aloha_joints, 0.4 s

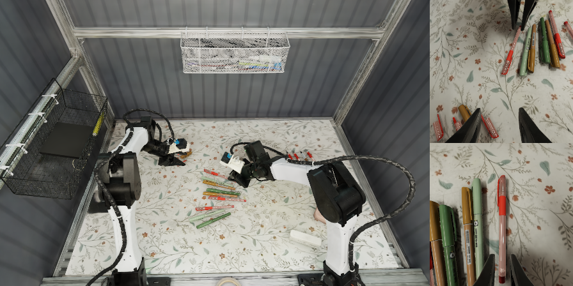R joints 28 116 72 -10 -22 -30, 394 -13 32, 29 59 -76, 91 -42 1, 19. L joints 1 128 104 -62 49 98, 446 184 93, 5 -75 -66, -98 9 -17, 46. Camera -134 61 877, 64 -1 -77, -2 -100 -1
[0.015, 2.234, 1.820, -1.086, 0.860, 1.712, 0.48, 0.493, 2.032, 1.249, -0.174, -0.376, -0.515, 0.20]

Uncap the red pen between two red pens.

[0.015, 2.234, 1.820, -1.086, 0.860, 1.712, 0.48, 0.493, 2.062, 1.259, -0.176, -0.376, -0.515, 0.27]
